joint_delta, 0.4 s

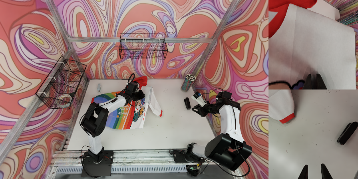R joints -31 74 66 -67 -31 -62, 261 -362 198, 46 33 -82, 57 -82 -2, 19. L joints -34 107 75 -7 16 -42, 411 -16 156, 48 -64 -60, -16 -73 66, 7. Camera -126 66 878, 64 -1 -77, -1 -100 0

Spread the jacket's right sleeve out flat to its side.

R500500500500500500501 L522474478461505541495
